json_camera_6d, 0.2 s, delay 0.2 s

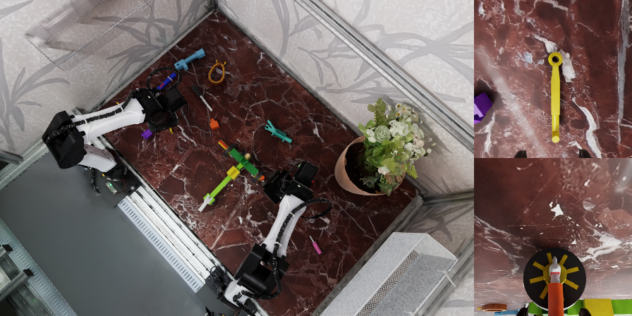R 108 82 1097, -39 -15 91, -68 71 -18, 32. L -261 -128 1147, -5 7 100, 94 -33 7, 33. Camera 1166, 0 -21 -98
{"right": {"position": [0.108, 0.082, 1.097], "rotation": [0.617, 0.688, 0.382, -0.682, 0.710, -0.177], "gripper": 0.032}, "left": {"position": [-0.261, -0.128, 1.147], "rotation": [-0.331, -0.942, 0.046, 0.942, -0.328, 0.072], "gripper": 0.033}}

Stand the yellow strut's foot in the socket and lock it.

{"right": {"position": [0.108, 0.082, 1.097], "rotation": [0.617, 0.689, 0.381, -0.682, 0.709, -0.178], "gripper": 0.032}, "left": {"position": [-0.261, -0.127, 1.160], "rotation": [-0.331, -0.942, 0.052, 0.942, -0.326, 0.075], "gripper": 0.032}}
